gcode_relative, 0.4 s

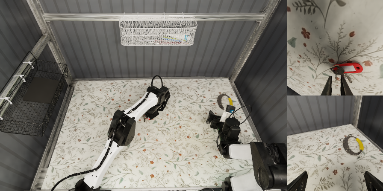R 370 -352 110, 94 -20 -29, -24 -97 -8, 95. L 427 49 29, 17 31 -94, -75 -58 -33, 15. Camera -121 56 884, 63 0 -77, -2 -100 -1

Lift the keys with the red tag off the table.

T2 G91 G1 X-0.3 Y0.2 Z-0.4 A0.0 B-0.4 C0.0 S0.0
